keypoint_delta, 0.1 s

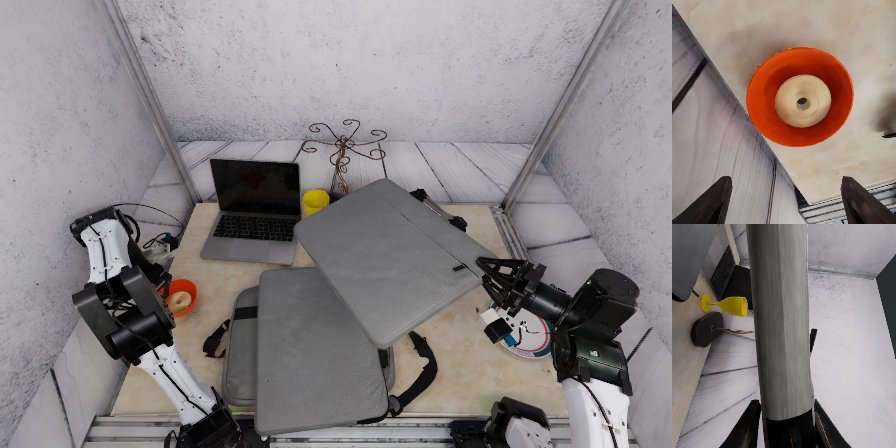R 282 521 352, -76 5 65, -10 -99 -4, 32. L -463 737 433, 0 100 -1, 90 0 -43, 75. Camera 876, 1 75 66, 100 -1 0

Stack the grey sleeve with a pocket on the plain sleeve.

R481515512483479480491542487 L500500500504500498496500502
